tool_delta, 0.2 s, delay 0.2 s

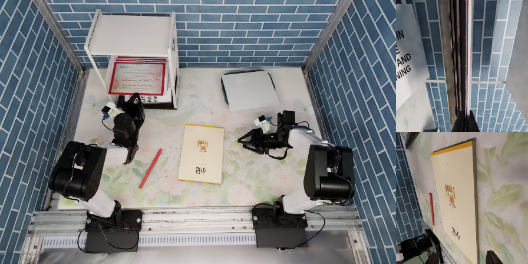R 200 876 407, -81 57 16, 56 82 -12, 44. L -225 769 556, 2 2 100, 0 -100 2, 2. Camera 963, 2 89 46, 100 -2 0

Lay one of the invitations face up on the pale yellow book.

R500500500500500500499 L502513459503499502498
